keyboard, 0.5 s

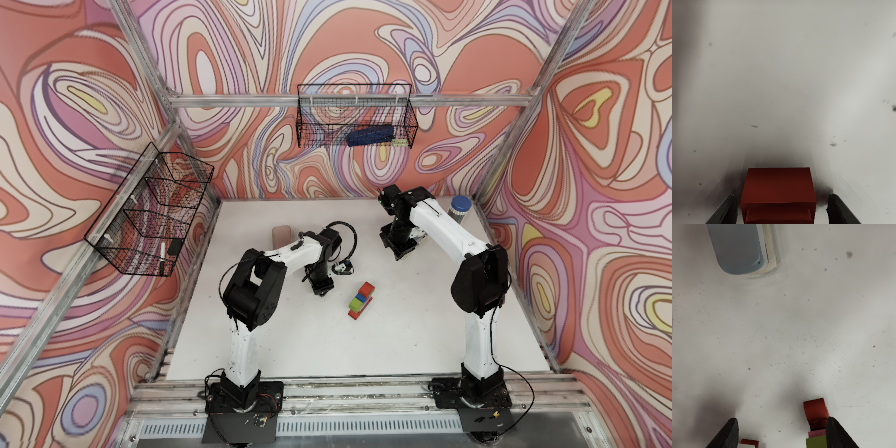R 180 740 497, -4 100 5, 50 6 -86, 52. L -60 861 433, -2 100 -1, 41 0 -91, 53. Camera 876, 0 77 64, 100 0 0

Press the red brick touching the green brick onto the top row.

R> x1 L> d1 s1 x43
